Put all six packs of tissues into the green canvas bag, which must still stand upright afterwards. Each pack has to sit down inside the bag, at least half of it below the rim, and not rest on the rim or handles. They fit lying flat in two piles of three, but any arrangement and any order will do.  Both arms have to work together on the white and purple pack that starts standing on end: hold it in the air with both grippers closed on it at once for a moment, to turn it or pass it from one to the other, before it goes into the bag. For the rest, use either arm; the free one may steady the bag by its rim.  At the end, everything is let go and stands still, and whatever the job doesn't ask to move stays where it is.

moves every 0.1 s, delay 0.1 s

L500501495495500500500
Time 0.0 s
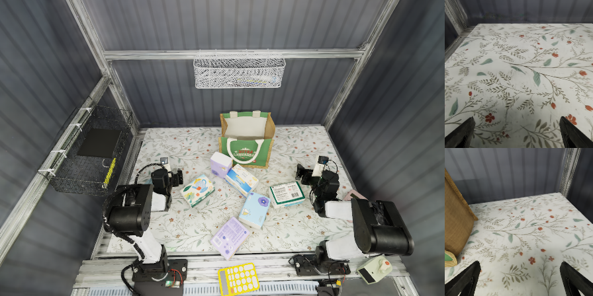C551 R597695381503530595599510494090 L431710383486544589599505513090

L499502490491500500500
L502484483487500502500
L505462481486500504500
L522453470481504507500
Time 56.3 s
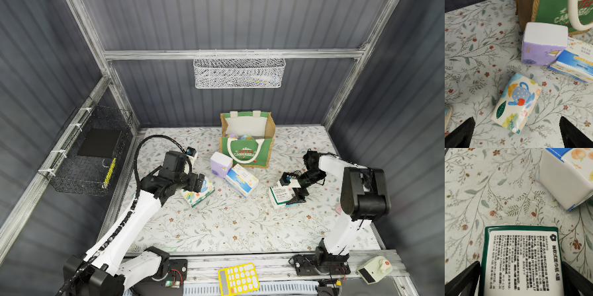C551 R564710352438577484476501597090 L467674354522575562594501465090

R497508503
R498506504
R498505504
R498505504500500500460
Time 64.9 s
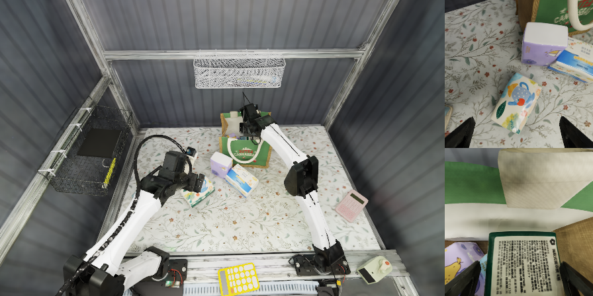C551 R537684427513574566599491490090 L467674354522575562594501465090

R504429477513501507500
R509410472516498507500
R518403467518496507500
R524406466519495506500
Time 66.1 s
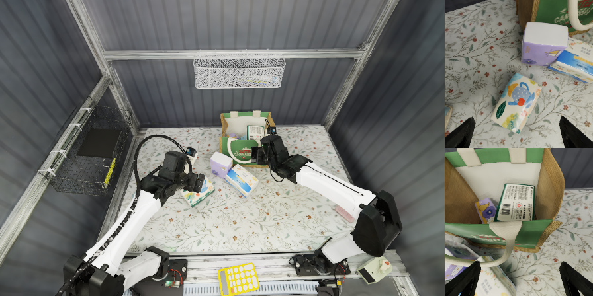C551 R542673382490559580599506509090 L467674354522575562594501465090

R448523470522453513500
R449515472526450509500
R454503479527454506500
R462501484526460504500
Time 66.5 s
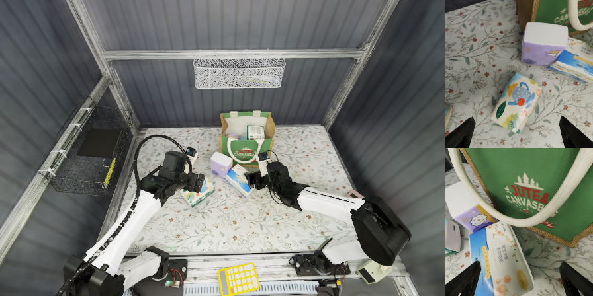C551 R531693371455551573587510548090 L467674354522575562594501465090

R475502490519472502500
R486502492512481502500
R492494495508488503500
R495490497506493503500
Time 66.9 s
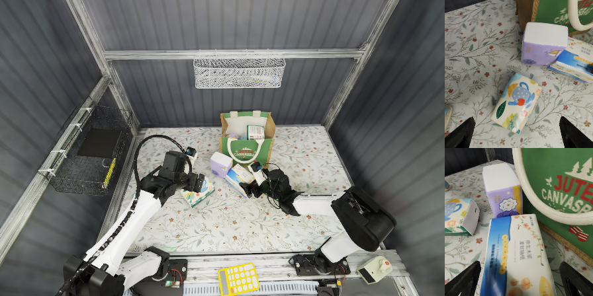C551 R525699367437544565572502569090 L467674354522575562594501465090

R497490497504495503500
R498493497503496503500
R499495497502496502500
R499495496501497502500
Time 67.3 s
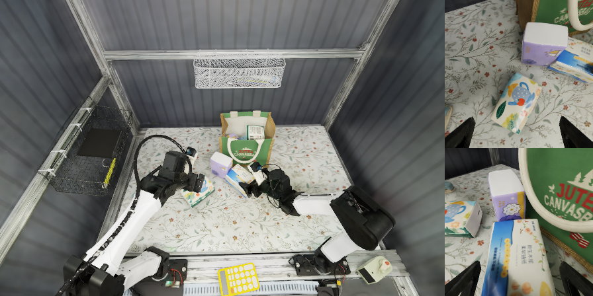C551 R524698368435541564570500571090 L467674354522575562594501465090

R500497497501497502500
R500497498
R500496499
R499495500
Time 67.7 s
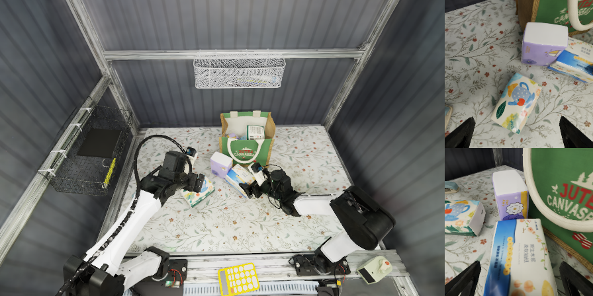C551 R524698367433540563569501573090 L467674354522575562594501465090

R500496500
R500497500
R500497500
R501498500
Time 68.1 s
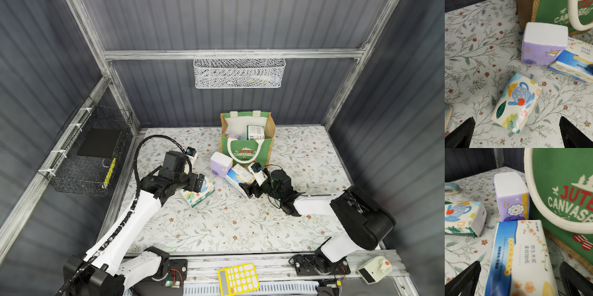C551 R524697367432539562568501573090 L467674354522575562594501465090

hold
hold
hold
hold
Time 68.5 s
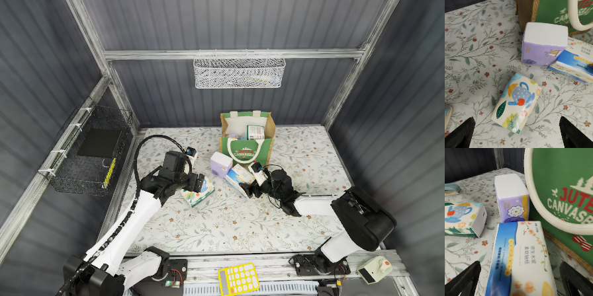C551 R524697367432538563568501573090 L467674354522575562594501465090

R497501503 L508498503506508495500
R494501506502500501500 L515497506511516491500
R489508511 L512508504520526486500
R485516516 L510514502529533483500
R483521518 L502524497533535484500
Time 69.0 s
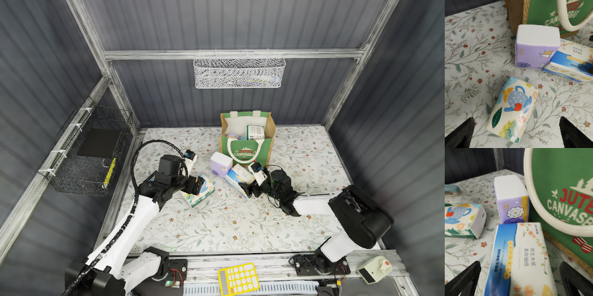C551 R523698368432538563568500573090 L466679354535568564590496456090

R481517518501500501500 L502524496537535486500
R483510514502499501500 L500521495534530489500
R486507511 L499520494530525492500
R490504507501500501500 L501513495522519495500
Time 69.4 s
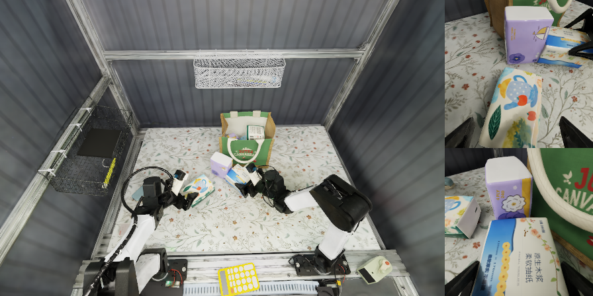C551 R519705371432539562568501574090 L461697351557549566578494437090

R492503505 L501508496515513496500
R493502504 L503499498511509498500
R493502504 L503497498506505499500
R494503504499500499460 L504497498504504499500
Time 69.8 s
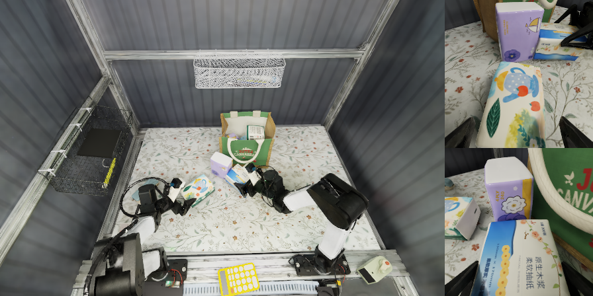C551 R519706372432538562567501574090 L459703350564540565572497431090

R494503504499500499460 L504499497502503499500
R496504503499500499460 L504500497501503499500
R498503501499500499460 L504501496501503499500
R499503500499500499460 L504501496501503499500
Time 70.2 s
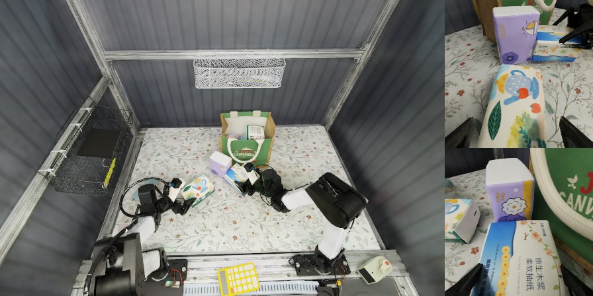C551 R517706373431538562567500574077 L459702350565539566571499430090

R500503499499500499460 L504501496501503499500
R500502493497499499490 L503501497
R501502487494498498490 L502500498
R500498472488493499490
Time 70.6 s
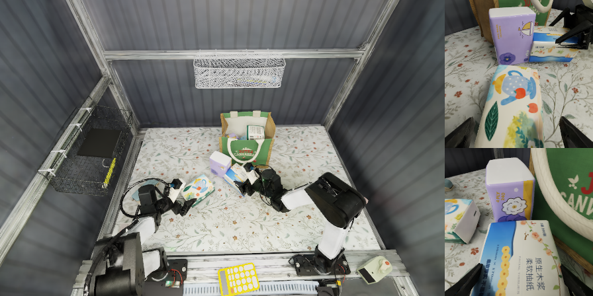C551 R517706373432538562567500574077 L460702349566538565570499429090

R500494458482488500490
R502484445477482503490
R505474437474479505490
R510450449484482507490
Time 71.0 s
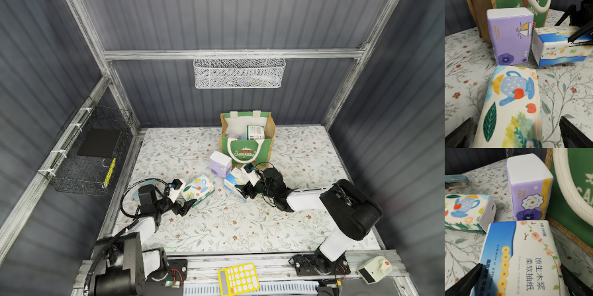C551 R517701364426546550560510580077 L460702349567537564569499428090

R513431463495487508490
R513413491511497509490
R510400513524504509490
R510403531527512508490
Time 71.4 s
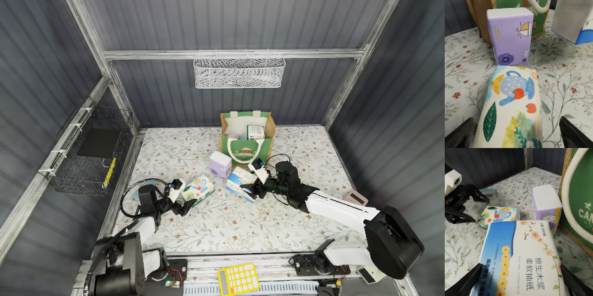C551 R519679356418540542551515585077 L460702349567537564569499428090

R512409543526519506490
R514422556517526504490
R514431564510531503490
R514451575497537502490
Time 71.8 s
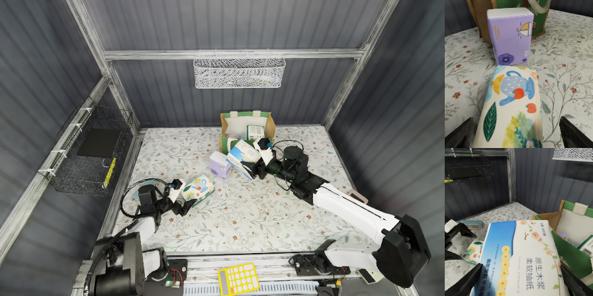C551 R520649372427521565566498575077 L460702349567537564569499428090

R515468579486541501490
R513482577479541503490
R513491573476541505490
R512497563479536507490
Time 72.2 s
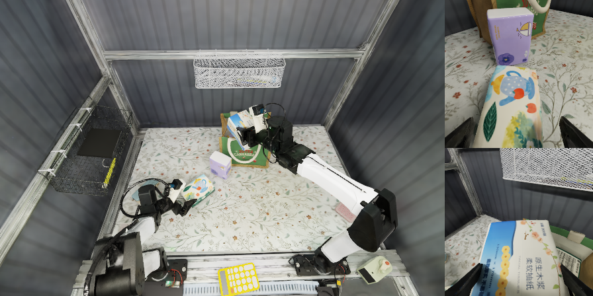C551 R519639395451528583587506549077 L460702349567537564569499428090

R510499555482532508490
R507497538489522508490
R504492526495515507490
R506493510498508505490
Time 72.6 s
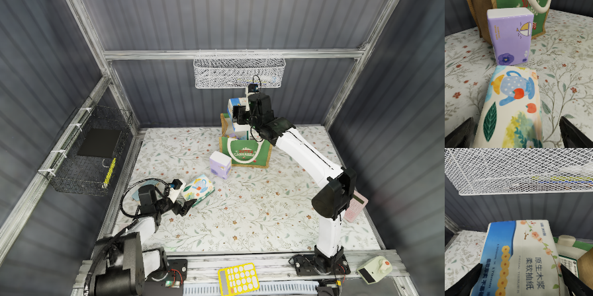C551 R518637414473538588596517522077 L460702349567537564569499428090

R506491504500505504490
R506492500501503503490
R505491500501503503490
R505489501502503503490
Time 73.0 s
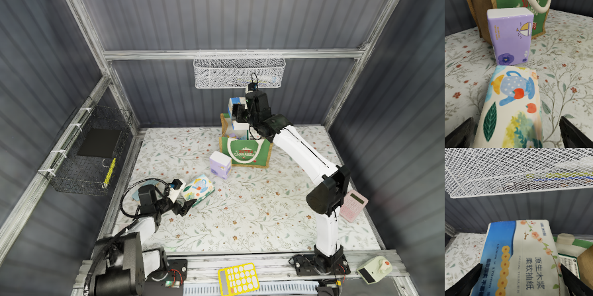C551 R518638416476540588597519518077 L460702349567537564569499428090

R505489501502502503490
R504490501502502502490
R503493501
R503493501
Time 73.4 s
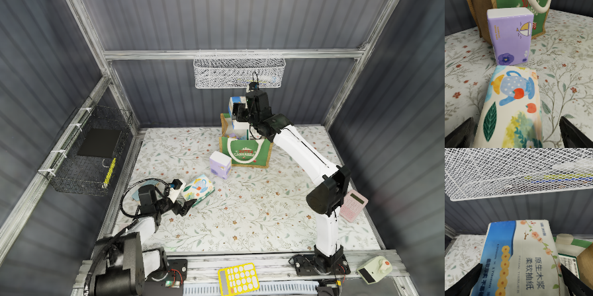C551 R519637416477540589597520517077 L460702349567537564569499428090

R502496501
R502498500
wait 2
R502507500497501500490 L501500506502500501500
R503516501494503499490 L502500512504501501500
R502531505489505499490 L505507519505501501500
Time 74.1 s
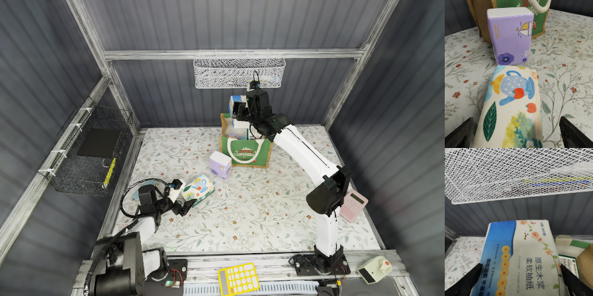C551 R519636416477539589597521516077 L460702349567538564570499428090

R500546509485507498490 L508511525506502501500
R497560512481506497490 L513511525506502501500
R496569511479505496490 L514509524506500500500
R495568509480503495490 L512507518504500500500
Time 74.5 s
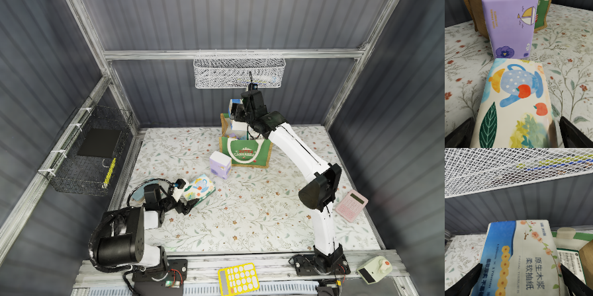C551 R518644419482548586597522508077 L463710353568539562568498426090

R496564507482501495490 L509504514503500500500
R495557505485498494490 L505498511503500500500
R494554503487497494490 L504496509503500500500
R495546503490498495490 L503495508
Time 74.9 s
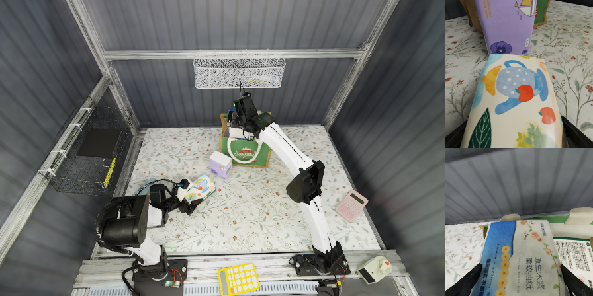C551 R516661423486560579598519503077 L465713354569540561567497426090

R495540504493499496490 L503495508
R496534504495500497490 L503496507502500500460
R496530503497502497490 L503496507502500500460
R497526502497502498490 L503496507502501499460
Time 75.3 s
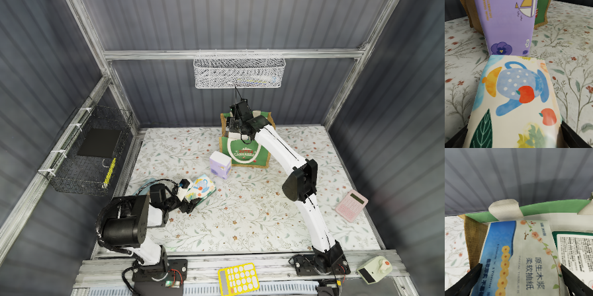C551 R515670424488565575599515502077 L466713354568540561567498426079

R498526502497501497490 L502496506502500499460
R499526501496501497490 L501496505502500500460
R499525500496500497490 L501496502
R499523499496500497490 L500496499498500500490
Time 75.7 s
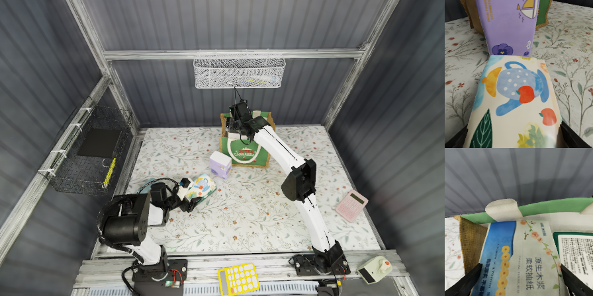C551 R515672425489565575599516501077 L466713356569539561567497426079

R500521499497500497490 L499496496494499499490
R499520499497500497514 L496481496492494499490
R500519499497500497514 L492467496492490499490
R499512499498500498513 L490443501498482497490
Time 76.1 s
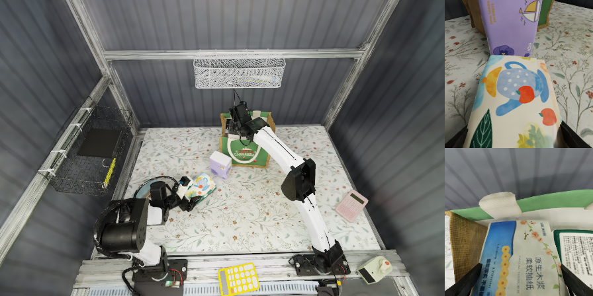C551 R515675425490566574599514501089 L465707356566540563570496429079

R499510499 L488431505501476494490
R499503497498495497500 L494424510505473490490
R498495496499490496500 L497421517507472487490
R504474489502490497500 L505424527507474484490
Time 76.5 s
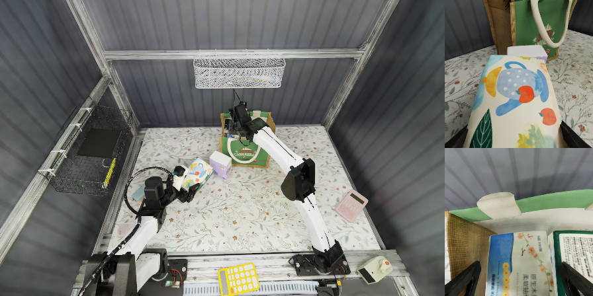C551 R515675425490566575599514501090 L466684358556529577581499441079

R511454482505491499500 L508426534507474483490
R519431471509498503500 L514435541504475485490
R521406466515504509500 L517442545502474487490
R527406454518506509500 L522453551497474492490
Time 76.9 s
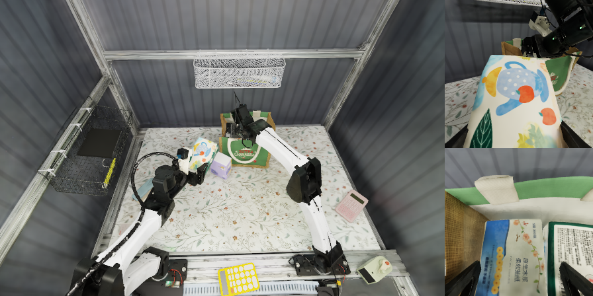C551 R518672419489568573599509506090 L475662368546516588589490455079

R531420445517507506500 L524463553492473497490
R532459436512499500500 L527474554488473503490
R532486436508492496500 L528484552485474508490
R533514441506482494500 L527494547483477513490
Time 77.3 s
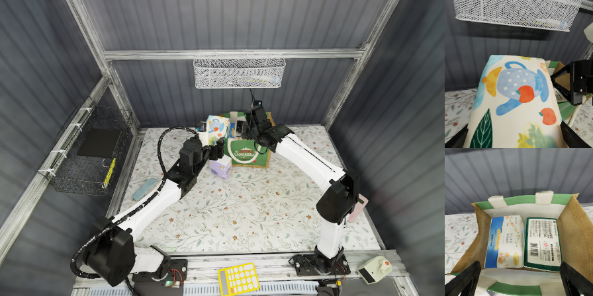C551 R529656401490558581599511504090 L491647386530519594595485473079

R529524449507473494500 L525502542483479516490
R528532459508467496500 L521507536485483517490
R529534468510465498500 L520509531486486517490
R523527478508473500500 L513507523491491513490
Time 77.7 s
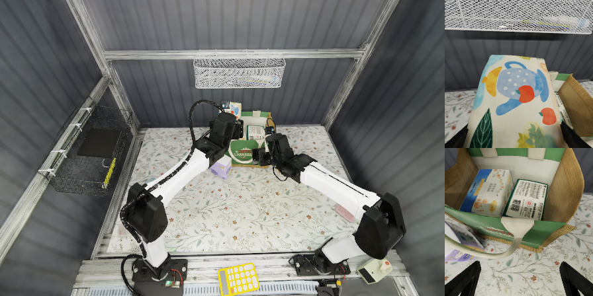C551 R543673382480562576597502524090 L505642402513532594599492489079

R516519483506481500500 L509503517495494509490
R501498493506487502500 L498504506497495506490
R494487497506490503500 L494502502498496505490
R492481500506492503500 L492502499498496504490
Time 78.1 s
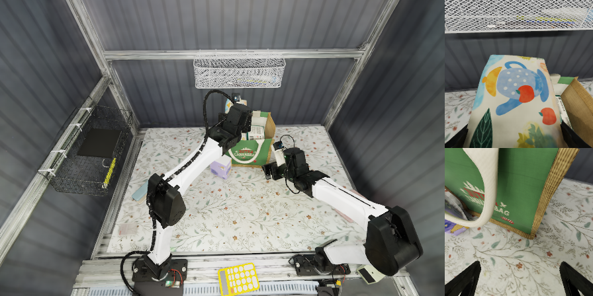C551 R552685377471563572593500537090 L511643408507538592600498493079

R494483499505494503500 L493501500499497503490
R495484498505495502500 L494499500500497502490
R496485498504496502500 L495500501500497502490
R498487499503497502500 L495500501500498502490
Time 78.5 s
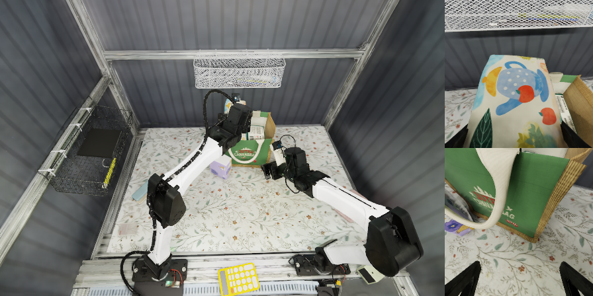C551 R550682377467560573591500541090 L510643408506538592600500494079

R499494499 L497500501
hold
hold
hold
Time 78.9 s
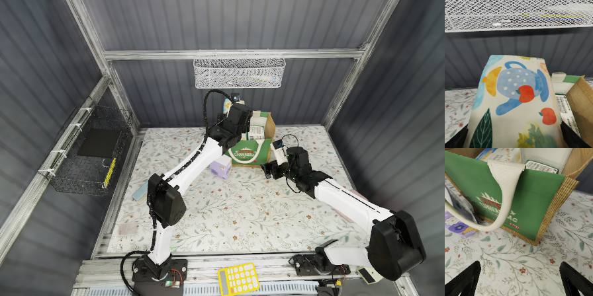C551 R550680377465559573591501542090 L509643408504539592600500495079

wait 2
L501502503501499499490
L503504506
L506516511
L510525515502499498490
L511533516501499498490
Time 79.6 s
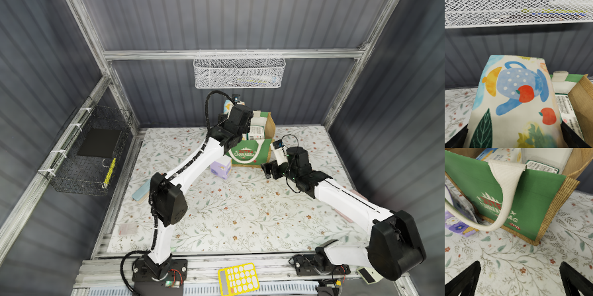C551 R550680377465559573591501542090 L510647410503539592600501496079

L510539515499499499490
L509539513
L507534510498499499490
L505527507
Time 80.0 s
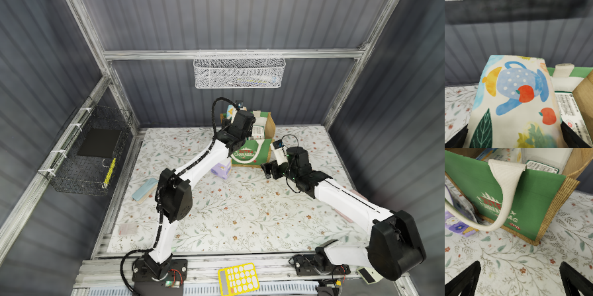C551 R550680377465559573591501542090 L513657413503541591600502496079

L504522506499499498490
L502517504
L502516503499499499490
L500513502
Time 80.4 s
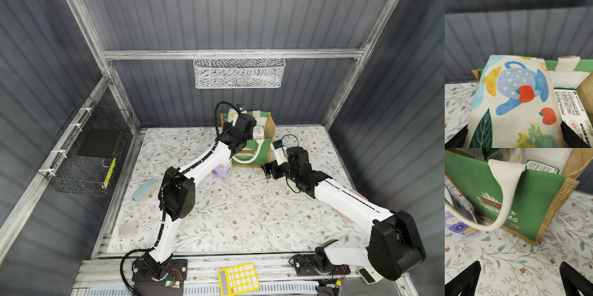C551 R550681377465559573591501542090 L514662415502542591600502496079

L500511502
L499508501
L499507501
L499507501500500499514
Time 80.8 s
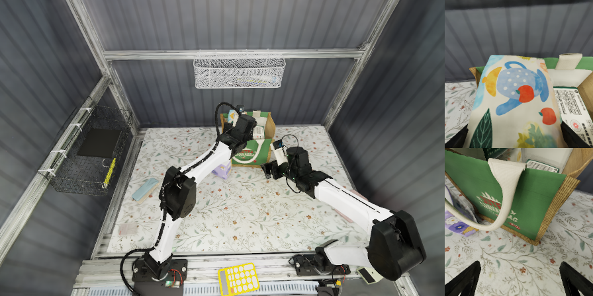C551 R550681377465559573591501542090 L515664415502542590600503496079

L499506501500499499512
L500506500500500499510
L500504500
L499505499
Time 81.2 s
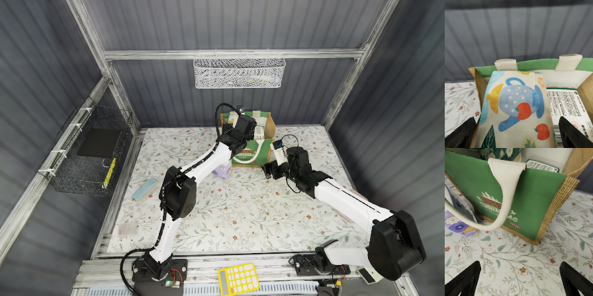C551 R550681377465559573591501542090 L515665415502541591600501497089

L499503498
L499498496498500502500
L497495493497500502500
L495478489498499502500
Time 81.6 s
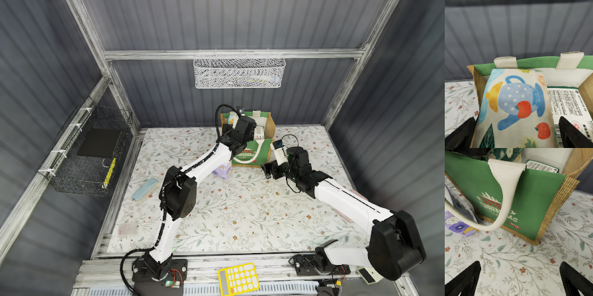C551 R550680377465559573591501542090 L515666415502542591600501497089

L493460485499499501500
R493501493497498498500 L485449469503501499500
R485502486493496497500 L478444454506503496500
R459494479491487494500 L459462440504507497500
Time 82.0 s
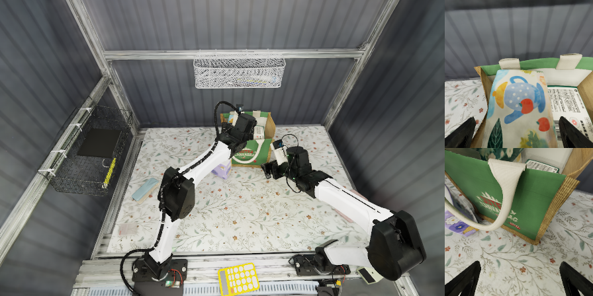C551 R550680376465560572590501543090 L512661411501544590600503497089

R435488473490478493500 L448474440504510496500
R418495489493470491500 L441498449500512497500
R415512506494465488500 L437517461497514499500
R429531517493467488500 L437530471494514500500
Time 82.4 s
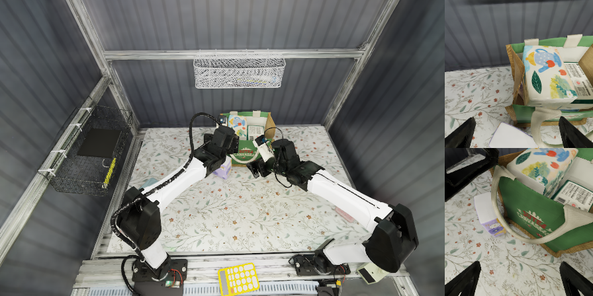C551 R528670373452562562579498562090 L494659391507546589600501491089

R440538518492469491500 L439538473493515501500
R453534511492473495500 L443536476494513501500
R459529508492476498500 L445534477495512501500
R470524505493483499500 L458523483497508500500
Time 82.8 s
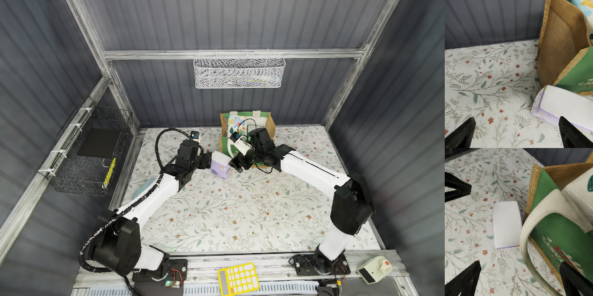C551 R510678382443569544559497581090 L468676382510556582599501488089

R479522504494488499500 L469515487499505500500
R488520499495493499500 L489501494502506500500
R493518496495495499500 L500493497503506500500
R496517495495496498500 L504488499504506500500
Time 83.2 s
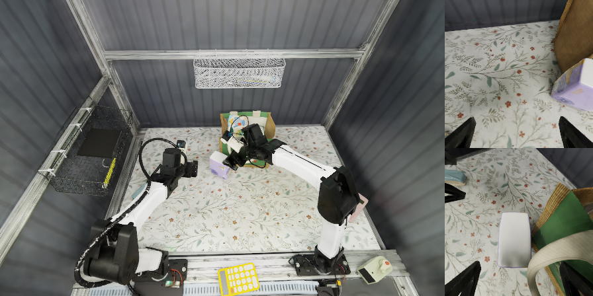C551 R504679384438570537550499586090 L456685378510561579599500487089

R497517495496497498500 L503487500504504500500
R496517496496497498500 L503488499504504500500
R497518496496498498500 L502488499503503500500
R498516497496498499500 L501490499503503500500
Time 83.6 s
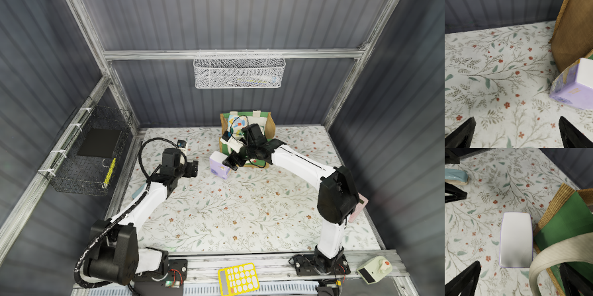C551 R503680384438570535549499587090 L457684378512560579599500485089

R499511497497499499500 L501494500
R500506498 L500498500
R500503498
R501502499
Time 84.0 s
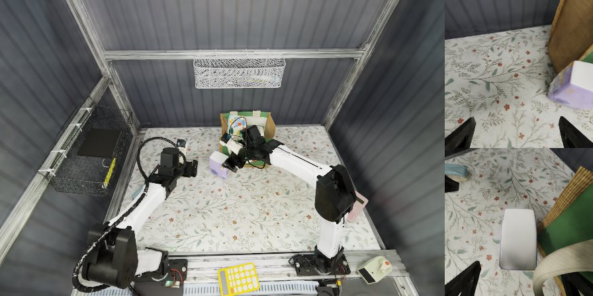C551 R503683384438571533548501588090 L457682378514558580598501482089

R501503499
R501503499
R501502499
R501502499
R501502499
R501502499
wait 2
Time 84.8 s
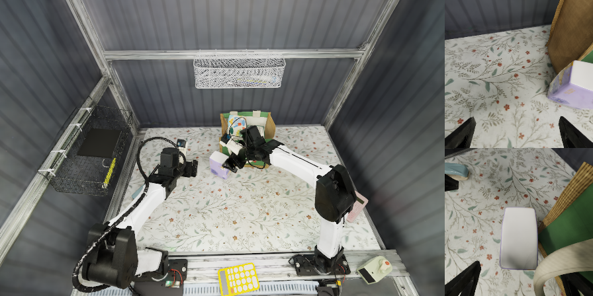C551 R503684383438572532548502588090 L457682378514558580598501482089

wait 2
R504497496
R508495492498500499500
R515480487497504503495
R519461484498507507495
